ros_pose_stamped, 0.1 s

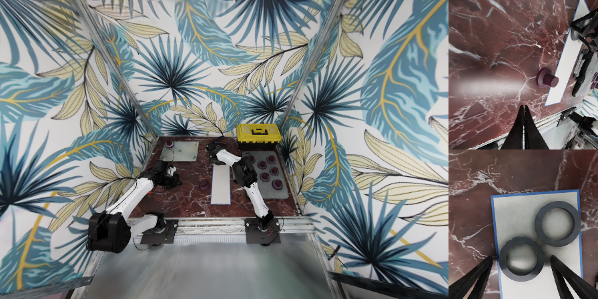R 448 -28 18, 38 -4 -93, -10 -100 0, 87. L 227 209 100, 23 -44 -87, 21 -85 49, 0. Camera -110 -56 888, 62 -2 -79, -2 -100 2
right_pose: {position: {x: 0.4480, y: -0.0281, z: 0.0176}, orientation: {x: 0.980, y: -0.046, z: 0.192, w: 0.012}}
right_gripper: {position: 0.0873}
left_pose: {position: {x: 0.2273, y: 0.2091, z: 0.1001}, orientation: {x: 0.957, y: 0.133, z: 0.087, w: 0.243}}
left_gripper: {position: 0.0000}

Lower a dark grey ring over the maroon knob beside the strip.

right_pose: {position: {x: 0.4496, y: -0.0287, z: 0.0192}, orientation: {x: 0.980, y: -0.048, z: 0.193, w: 0.011}}
right_gripper: {position: 0.0875}
left_pose: {position: {x: 0.2221, y: 0.2084, z: 0.1016}, orientation: {x: 0.957, y: 0.133, z: 0.081, w: 0.245}}
